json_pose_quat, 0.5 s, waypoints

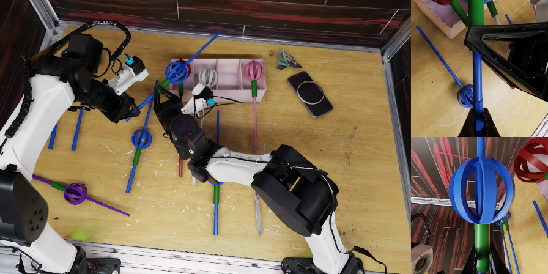R 425 112 169, 89 45 -2, 2 -9 -100, 15. L 369 171 165, 14 -49 -86, -69 -68 27, 11. Camera 1 6 846, 40 -2 -92, 0 -100 2
{"right": {"position": [0.425, 0.112, 0.169], "rotation": [0.578, -0.624, 0.349, -0.394], "gripper": 0.015}, "left": {"position": [0.369, 0.171, 0.165], "rotation": [0.208, 0.902, -0.344, 0.159], "gripper": 0.011}}

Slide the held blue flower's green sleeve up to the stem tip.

{"right": {"position": [0.459, 0.075, 0.181], "rotation": [0.588, -0.612, 0.349, -0.396], "gripper": 0.014}, "left": {"position": [0.329, 0.207, 0.168], "rotation": [0.208, 0.897, -0.356, 0.158], "gripper": 0.009}}
